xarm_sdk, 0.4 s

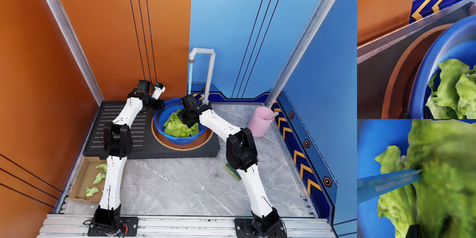R 522 16 101, 51 31 -80, -53 -62 -58, 0. L 609 135 130, 48 -53 -69, -58 -79 21, 16. Camera -121 31 860, 65 1 -76, 1 -100 0
right.set_servo_cartesian([521.7, 15.7, 101.0, -144.2, -8.5, -47.0])
right.set_gripper_position(0)
left.set_servo_cartesian([608.7, 135.1, 129.5, 163.3, -43.5, -24.4])
left.set_gripper_position(142)

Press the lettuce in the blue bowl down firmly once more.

right.set_servo_cartesian([522.4, 16.9, 103.1, -144.9, -8.0, -46.8])
left.set_gripper_position(0)
